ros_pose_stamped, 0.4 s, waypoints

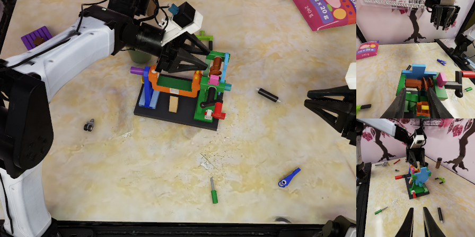R 248 -231 234, 45 84 -30, 88 -47 0, 18. L 374 -31 189, -17 -94 -30, -98 17 3, 36. Camera -2 12 712, 41 1 -91, 1 -100 -1
right_pose: {position: {x: 0.2480, y: -0.2311, z: 0.2339}, orientation: {x: -0.690, y: -0.416, z: -0.508, w: 0.305}}
right_gripper: {position: 0.0177}
left_pose: {position: {x: 0.3738, y: -0.0308, z: 0.1888}, orientation: {x: 0.527, y: -0.612, z: 0.370, w: 0.459}}
left_gripper: {position: 0.0362}

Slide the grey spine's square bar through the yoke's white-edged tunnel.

right_pose: {position: {x: 0.2485, y: -0.2305, z: 0.2344}, orientation: {x: -0.688, y: -0.419, z: -0.506, w: 0.308}}
left_pose: {position: {x: 0.3714, y: -0.0289, z: 0.2046}, orientation: {x: 0.508, y: -0.613, z: 0.382, w: 0.469}}
left_gripper: {position: 0.0354}
